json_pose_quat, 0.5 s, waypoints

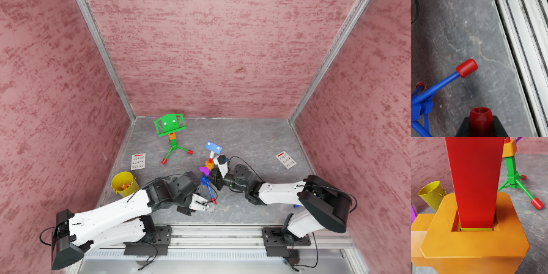R 237 49 157, 42 87 -25, 80 -49 -34, 20. L 102 85 152, 13 -50 -86, -92 26 -29, 21. Camera -120 75 863, 63 -2 -78, 0 -100 3
{"right": {"position": [0.237, 0.049, 0.157], "rotation": [0.412, -0.734, -0.293, -0.453], "gripper": 0.020}, "left": {"position": [0.102, 0.085, 0.152], "rotation": [0.093, 0.552, -0.790, 0.250], "gripper": 0.021}}

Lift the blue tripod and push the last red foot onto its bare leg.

{"right": {"position": [0.248, 0.051, 0.198], "rotation": [0.430, -0.690, -0.265, -0.518], "gripper": 0.007}, "left": {"position": [0.127, 0.140, 0.142], "rotation": [0.202, 0.575, -0.753, 0.249], "gripper": 0.000}}
